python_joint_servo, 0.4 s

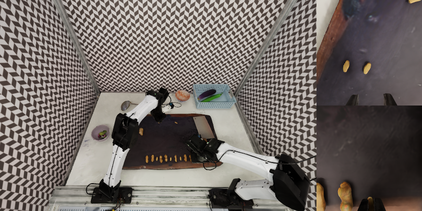R joints 48 78 43 -46 10 45, 182 -149 57, 23 -1 -97, 3 -100 2, 9. L joints -29 130 119 -71 1 27, 415 72 94, 9 -8 -99, -83 -55 -3, 29. Camera -101 74 865, 63 0 -77, 1 -100 1
right.servo_j([0.832, 1.354, 0.752, -0.804, 0.181, 0.779])
right.gripper.move(0.009)
left.servo_j([-0.511, 2.272, 2.072, -1.236, 0.025, 0.477])
left.gripper.move(0.029)

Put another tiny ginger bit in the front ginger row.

right.servo_j([0.839, 1.366, 0.722, -0.746, 0.186, 0.780])
right.gripper.move(0.000)
left.servo_j([-0.495, 2.370, 2.192, -1.296, 0.056, 0.610])
